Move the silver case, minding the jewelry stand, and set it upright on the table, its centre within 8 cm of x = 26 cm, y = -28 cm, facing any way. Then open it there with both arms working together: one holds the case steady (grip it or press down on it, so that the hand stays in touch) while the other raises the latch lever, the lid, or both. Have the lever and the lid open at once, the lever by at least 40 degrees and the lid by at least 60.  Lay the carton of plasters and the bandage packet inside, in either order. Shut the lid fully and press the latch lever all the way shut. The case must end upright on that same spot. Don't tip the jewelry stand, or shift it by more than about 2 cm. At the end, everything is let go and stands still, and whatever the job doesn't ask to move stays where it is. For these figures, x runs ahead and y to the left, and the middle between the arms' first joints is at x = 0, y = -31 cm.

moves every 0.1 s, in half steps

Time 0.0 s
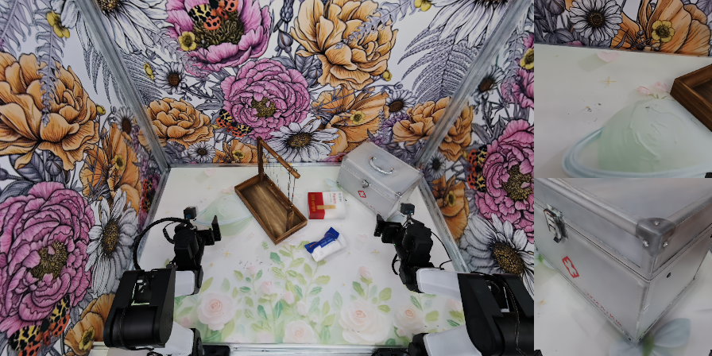C550 R603695370513533594599496488094 L438695370496528596600494506094

R498496504502506510500 L527504488494508504490
R494494508503512519500 L555506474488518508490
R493490510504516526500 L570508465484522511495
R491486516506520531491 L575508458481526514490
R494480519509524534491 L574520456476526516490
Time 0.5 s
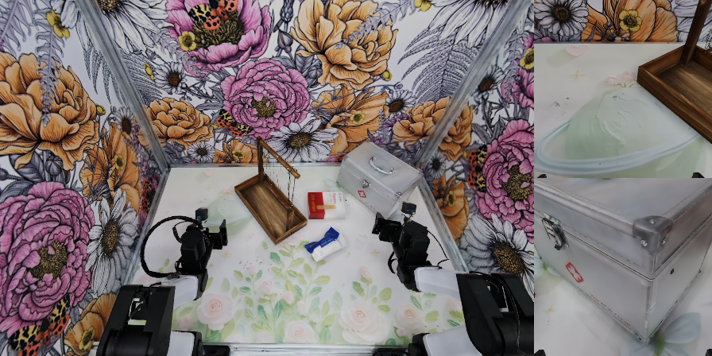C550 R602695370514533593598506483090 L448694366506532595600497495079

R497480518508524532495 L562526457476522516495
R498484519507526534495 L563530455475522518490
R497486518505526533495 L563528455475522518491
R497488518506524531500 L561520461478520516495
R497486518506524531493 L563512464479520517490
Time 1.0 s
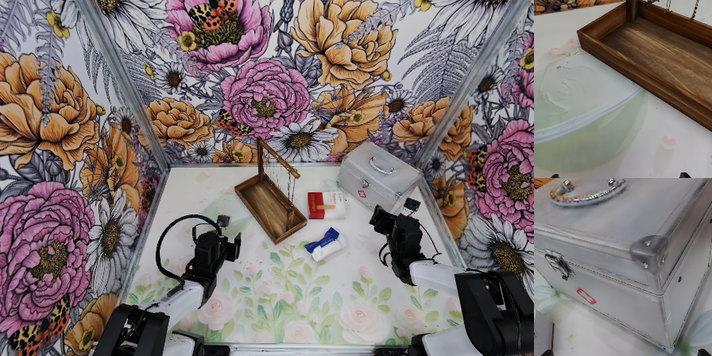C550 R600691374520532593592527471080 L465699357520547586597504475063

R497486518505524533493 L565506469482520516490
R494484519505524533500 L570504469484520517495
R493482521505524533492 L570504469484520517490
R492484523505526533492 L571504472484520517490
R490486522504526532500 L569504476484518517495
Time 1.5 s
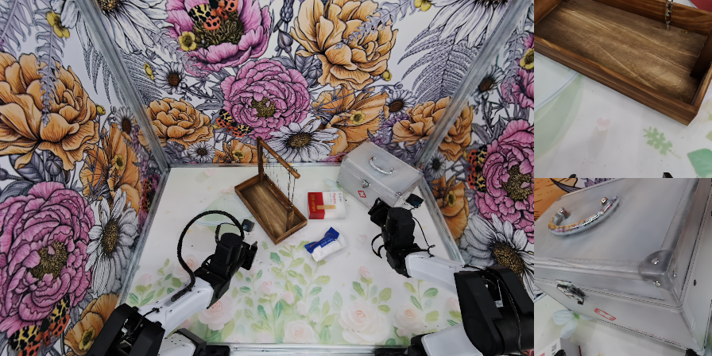C550 R597687378525533591580546462067 L482700350530558575590509457047

R489484526504526532490 L570508478481520518495
R488480528505528535491 L573514477479520519495
R490482524504526530495 L560514482481518518500
R485478530503526534488 L562512483479522517500
R482474536503528538488 L565514485476526520500
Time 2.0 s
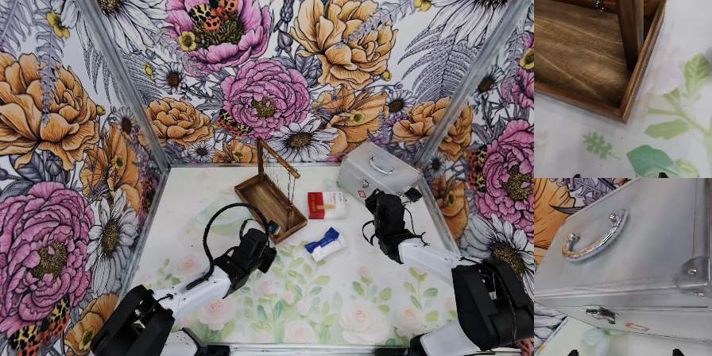C550 R593682385529535589563563455050 L497702347535570563581512442042

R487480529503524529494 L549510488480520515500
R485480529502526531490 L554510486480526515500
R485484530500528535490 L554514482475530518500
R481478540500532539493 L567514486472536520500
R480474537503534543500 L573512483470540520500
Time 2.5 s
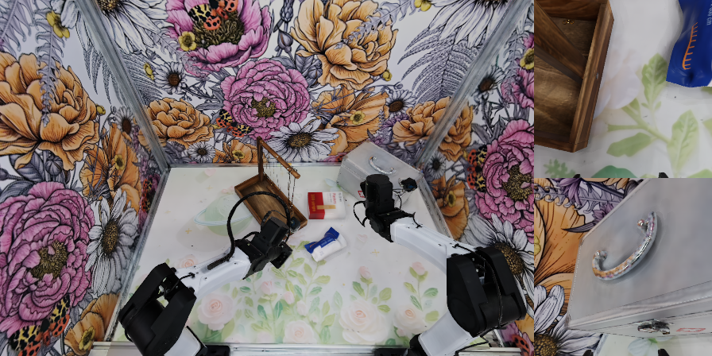C550 R588674394533538587540578451037 L510703347537580548569511428042

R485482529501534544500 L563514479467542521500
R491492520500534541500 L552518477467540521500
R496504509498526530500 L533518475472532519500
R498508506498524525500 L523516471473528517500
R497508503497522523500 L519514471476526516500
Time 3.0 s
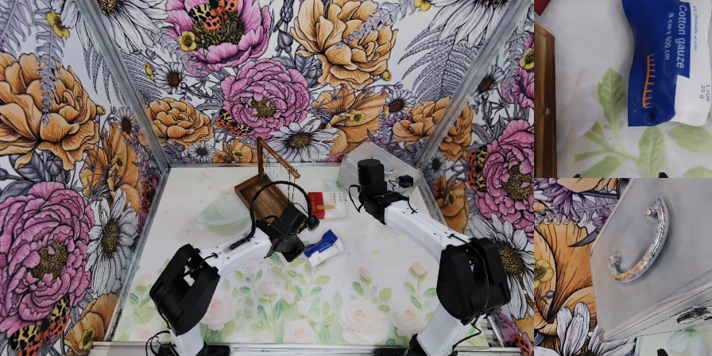C550 R586671399536543582513585449036 L520704347536589529553506415042

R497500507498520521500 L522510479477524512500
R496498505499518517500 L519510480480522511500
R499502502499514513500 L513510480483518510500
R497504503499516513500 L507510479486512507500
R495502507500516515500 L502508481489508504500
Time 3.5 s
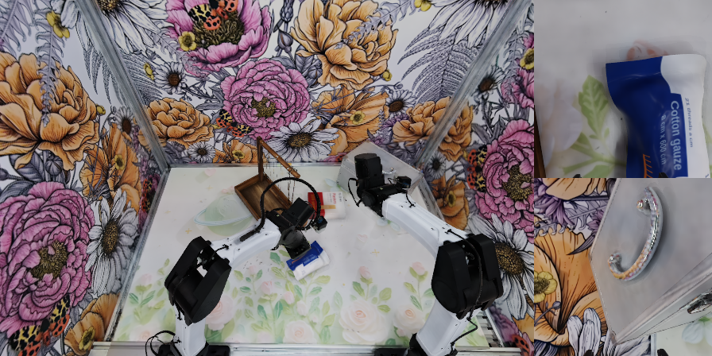C550 R585670401537547580498587450036 L523704347534592519545502411042

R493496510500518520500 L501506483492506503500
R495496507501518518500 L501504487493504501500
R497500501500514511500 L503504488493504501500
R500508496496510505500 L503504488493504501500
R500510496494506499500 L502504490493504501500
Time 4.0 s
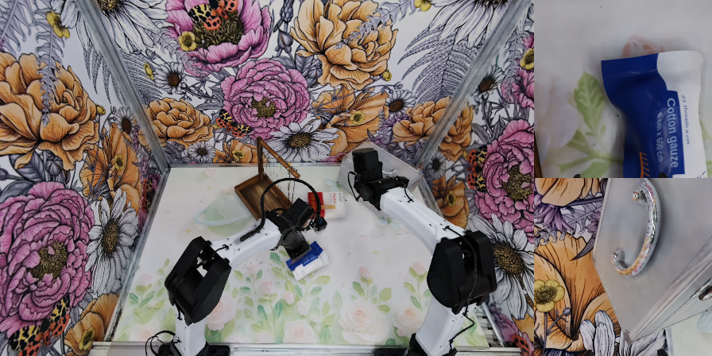C550 R584668402537549579486587453036 L523705346534592518544501410042

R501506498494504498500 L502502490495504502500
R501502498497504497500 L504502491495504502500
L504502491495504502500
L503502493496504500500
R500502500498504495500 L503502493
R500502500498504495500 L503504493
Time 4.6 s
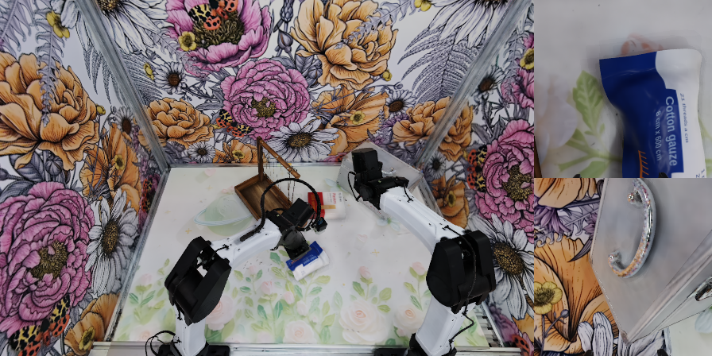C550 R584669402538550578485586452036 L523705346533593518544501410042

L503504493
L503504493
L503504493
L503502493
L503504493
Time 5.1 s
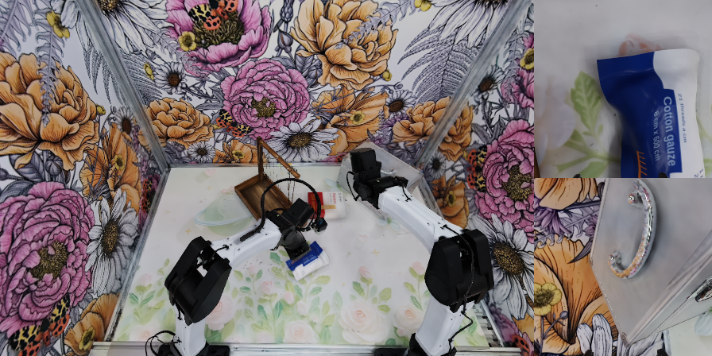C550 R584669402539550577485586452036 L523705345534593517543501410042

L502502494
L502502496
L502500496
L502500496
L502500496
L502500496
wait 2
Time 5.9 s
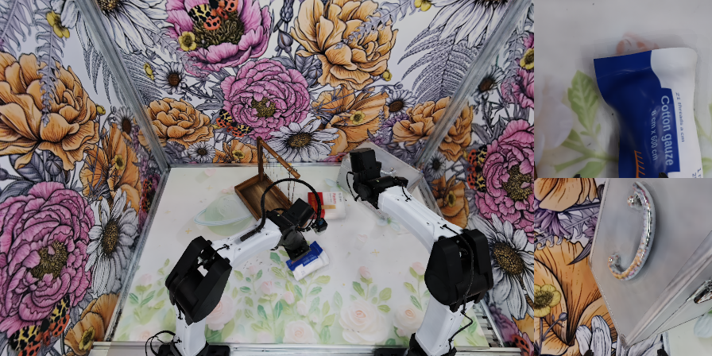C550 R584669402540550577486586451036 L523705345534593516543500410042

R517506521507506514500 L508504492498496499512
R535514539512514527500 L512506488501492498512
R546520555515516531500 L515510485502490496520
R558522562516516529500 L514514487502486496514
R542530549513508521500 L509514489503482497520
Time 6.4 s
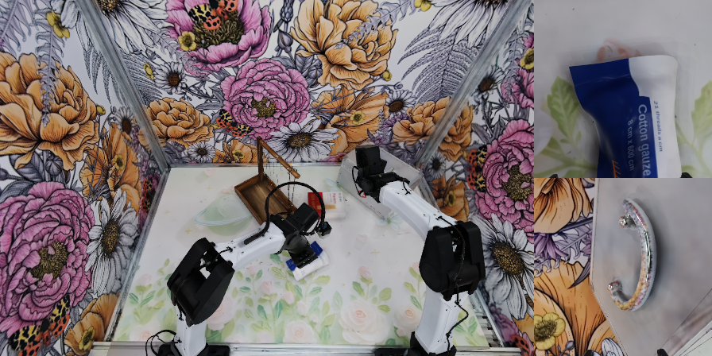C550 R592673409542551575472586457036 L526706341535593515544498410070

R524534536511502516500 L509512493506480496513
R509540524510498513500 L509510493506480496519
R507548518507498509500 L509506495507480494513
R509544510504498506500 L507520503509484495507
R509530508502498505500 L503534508509486495500
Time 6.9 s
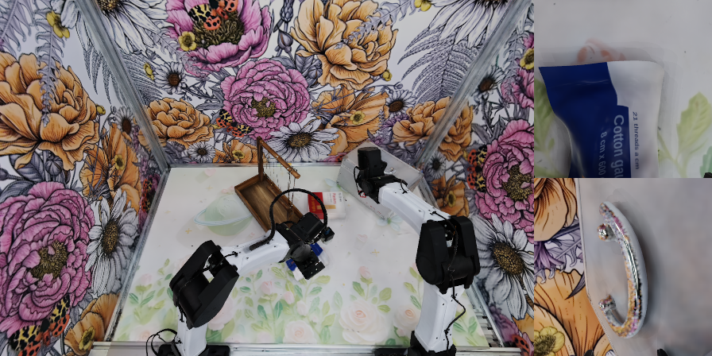C550 R593678413541549577468587462036 L529710338535592517549497413092

R516526509499498506500 L501546513508490497500
R525526513499500506500 L500556515505490498500
R524526510498500506500 L500546515505492498500
R525524513498500506500 L497544512504492500500
R523524512495498507500 L499536513507494499500
